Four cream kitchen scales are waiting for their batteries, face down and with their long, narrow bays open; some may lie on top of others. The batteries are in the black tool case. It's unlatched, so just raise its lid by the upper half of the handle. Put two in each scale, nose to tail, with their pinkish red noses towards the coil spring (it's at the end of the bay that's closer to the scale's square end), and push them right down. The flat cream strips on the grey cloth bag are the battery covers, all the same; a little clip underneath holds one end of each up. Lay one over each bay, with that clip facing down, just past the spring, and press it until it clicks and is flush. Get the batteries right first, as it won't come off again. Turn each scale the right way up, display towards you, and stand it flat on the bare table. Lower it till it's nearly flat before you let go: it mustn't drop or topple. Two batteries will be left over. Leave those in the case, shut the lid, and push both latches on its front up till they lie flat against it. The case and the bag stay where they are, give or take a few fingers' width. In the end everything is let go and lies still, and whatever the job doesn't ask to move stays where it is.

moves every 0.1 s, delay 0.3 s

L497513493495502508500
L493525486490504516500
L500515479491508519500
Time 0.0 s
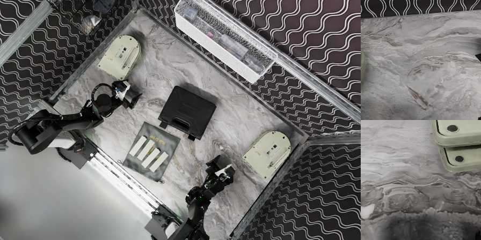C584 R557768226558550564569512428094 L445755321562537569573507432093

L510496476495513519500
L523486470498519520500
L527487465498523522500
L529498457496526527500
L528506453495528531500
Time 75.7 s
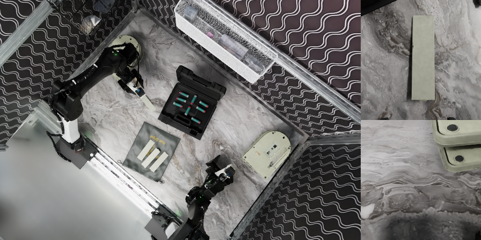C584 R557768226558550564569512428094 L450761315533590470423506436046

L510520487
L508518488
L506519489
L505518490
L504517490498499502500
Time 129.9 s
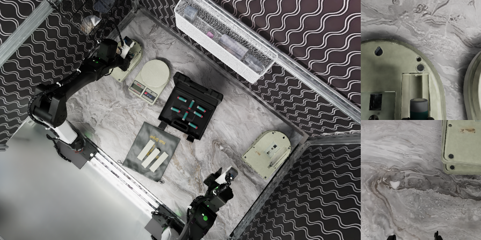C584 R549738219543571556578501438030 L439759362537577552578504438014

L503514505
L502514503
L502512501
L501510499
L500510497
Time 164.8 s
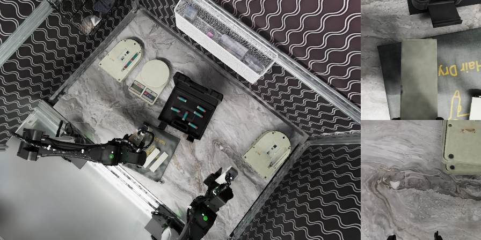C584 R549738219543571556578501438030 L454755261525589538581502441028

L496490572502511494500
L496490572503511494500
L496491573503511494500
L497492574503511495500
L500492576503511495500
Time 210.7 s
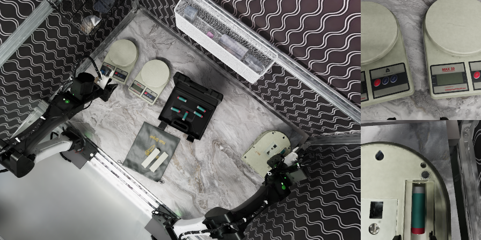C584 R618749235540580544572502431021 L424741322540572556579504438035

R500488497
R500492499
hold
R500503501
R500503501
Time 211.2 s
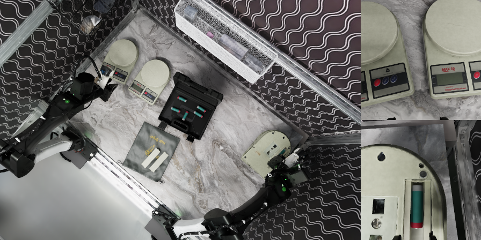C584 R618746234541580544572501431021 L424741322540572556579504438035

R500503501
R500503501
R500502501
R500503501
R500502501
R501502500
R501502500
R496498503500501500500
R490493507500502499500
R469492514499501500500
R448489522499499500500
R432484532500497500500
R428481536501497499500
R430485534500498499500
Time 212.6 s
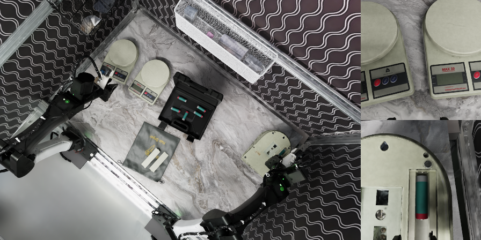C584 R612748234539582542572501431021 L424741322540572556579504438035

R431491530499499500500
R431495528499500500500
R430496527499500500500
R431495527499501500500
R432493528499501500500
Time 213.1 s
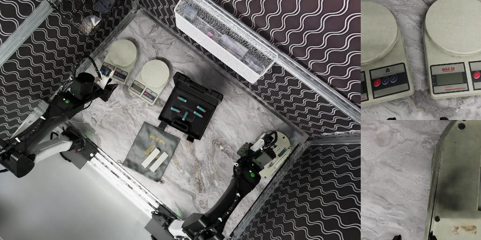C584 R580745248531585543579502439021 L424741322540572556579504438035

R431494526498501501500
R429497523497501502500
R429498521496501502500
R430497521496501502500
R433493529500500501500
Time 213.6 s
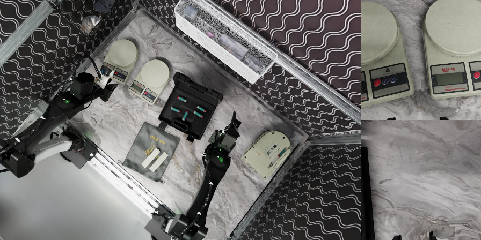C584 R549745262525587543585502447021 L424741322540572556579504438035

R436491538503500500500
R444506539503500500500
R450521536503501500500
R467538523499502500505
R481546517498503499505
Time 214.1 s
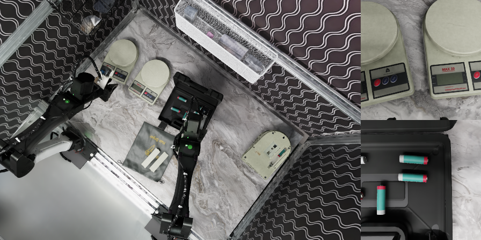C584 R517742274519587546589504455021 L424741322540572556579504438035

R496543511497504498500
R505540507497505498500
R506527505498504498500
R505517504499504498500
R505510503500503498500
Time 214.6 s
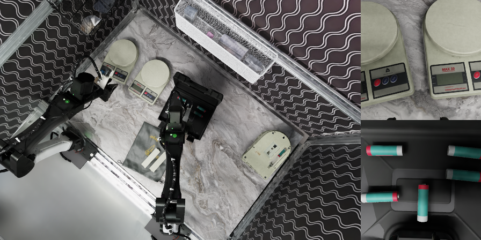C584 R505754281516589543590504457026 L424741322540572556579504438035

R505509502500503498500
R505509502499503498500
R505510501499503498500
R504510500499503498500
R503506500
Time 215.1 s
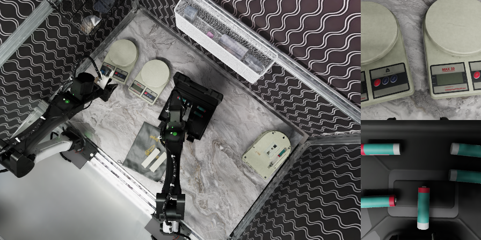C584 R505758282517589543590504456026 L424741322540572556579504438035

R501502500
hold
hold
hold
hold
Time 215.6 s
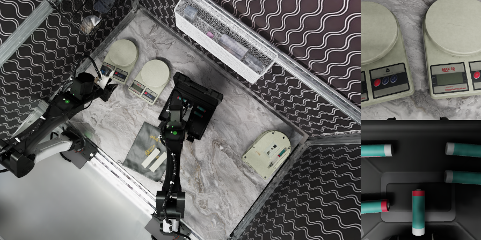C584 R506760282520589542589502454026 L424741322540572556579504438035

hold
R502507507500498500500
R505513513501496500500
R506517515501496500500
R507513516502496501500
R506506516504497501500
R506502517505497501500
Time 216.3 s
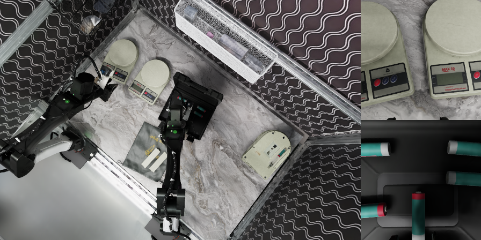C584 R506764283520589541589501454026 L424741322540572556579504438035

R506502515504498501500
R505505513502498501500
R504502510
R502499507
R502498504
